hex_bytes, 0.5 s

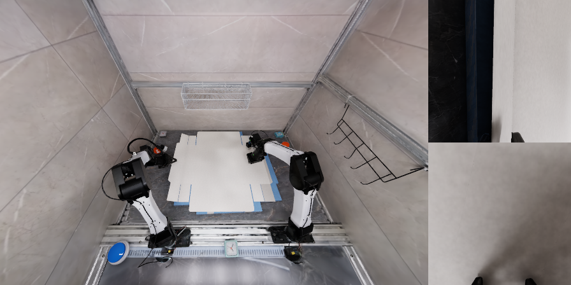R 269 766 470, -4 99 16, 96 0 28, 35. L -271 738 454, 65 65 40, 69 -72 4, 15. Camera 799, 0 77 64, 100 0 0

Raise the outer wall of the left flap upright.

800800800800800800A0C8048037F77FC80C811D6B
